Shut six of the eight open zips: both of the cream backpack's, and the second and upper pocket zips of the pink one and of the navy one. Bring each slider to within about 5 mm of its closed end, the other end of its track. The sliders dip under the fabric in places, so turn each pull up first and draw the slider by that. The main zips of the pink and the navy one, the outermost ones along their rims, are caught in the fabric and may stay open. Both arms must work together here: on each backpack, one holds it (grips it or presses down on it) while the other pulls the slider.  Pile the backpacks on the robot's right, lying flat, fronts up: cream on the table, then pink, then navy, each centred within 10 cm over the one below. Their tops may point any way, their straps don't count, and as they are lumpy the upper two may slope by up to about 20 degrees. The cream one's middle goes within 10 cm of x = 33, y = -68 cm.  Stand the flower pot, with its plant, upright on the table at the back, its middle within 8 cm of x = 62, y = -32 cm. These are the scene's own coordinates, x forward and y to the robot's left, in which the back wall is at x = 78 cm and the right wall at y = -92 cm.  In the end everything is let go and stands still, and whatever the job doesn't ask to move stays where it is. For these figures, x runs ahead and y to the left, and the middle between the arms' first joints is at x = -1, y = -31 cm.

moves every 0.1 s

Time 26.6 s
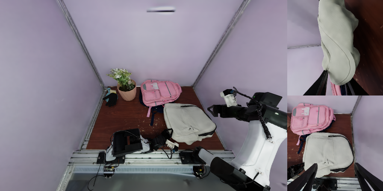C550 R609619318497575566600501504086 L553679304577522560480597489032

L490528501496500510490
L490528501496500510490
L489528502496500510490
L489528502496500510490
L490528501496500510490
L490528501496500510490
L490528501496500510490
L489528502496500510490
L489528501496500510490
L489527501496500510490
L490528501496500510490
L489527502496500510490
L489527502496500510490
L489528502496500510490
L490528501496500510490
L490528501496500510490
L490528501496500510490
L489528501496500510490
L489528502496500510490
L490527500496500510490
L490527500496500510490
L490527500496500510490
L490527501496500510490
L490530500495500511490
L490533500494500512490
L490536500494500513490
L489539500493500514490
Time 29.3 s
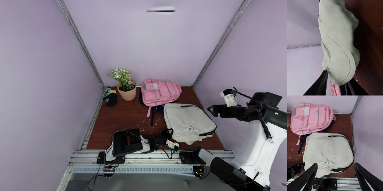C550 R609619318497575566600501504086 L553679304577523560481597488032

L489539500493501514490
L488539500493501514490
L488539500494501514490
L488539500494501514490
L488539500494501514490
L487539500494501514490
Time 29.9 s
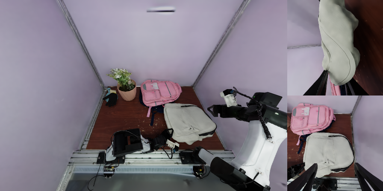C550 R609619318497575566600501504086 L554679304577523560481597488032

L487539500494500514490
L487537499494500513490
L487537499494500513490
L487537499494500513490
L487537499494500513490
L487537499494500513490
L487537499494500513490
L487536499494500513490
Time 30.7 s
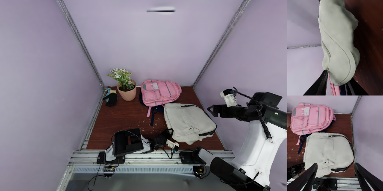C550 R609619318497575566600501504086 L554680304577522559481597488032

L487536499494500513490
L487536499494500513490
L487535499494500513490
L487535499494500513490
L487535499494500513490
L487535499494500513490
L487535499494500513490
L487535499494500513490
L487535499494500513490
L487534498494500513490
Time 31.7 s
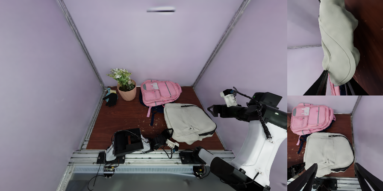C550 R609619318497575566600501504086 L554680305578522559481597488032

L487534498495499513490
L487534498495499513490
R493515496496485497491 L487534498495499513490
R486531493493470495491 L487534498495499513490
R480544490489457493485 L487534498495499513490
